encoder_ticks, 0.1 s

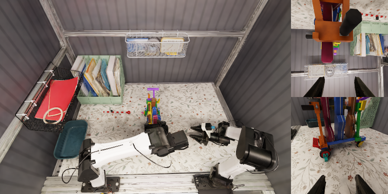R joints -23 92 34 -37 -81 -95, 245 -224 108, 34 93 -15, 94 -35 0, 46. L joints -76 96 94 -77 -62 105, 219 24 282, 87 12 -49, -12 99 3, 47. Camera -107 67 894, 63 -1 -78, -2 -100 0
1786,3092,2431,1627,1123,969,46,1181,3143,3122,1175,1342,3238,47

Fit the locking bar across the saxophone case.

1786,3092,2431,1627,1123,969,46,1198,3060,3102,1119,1353,3235,47
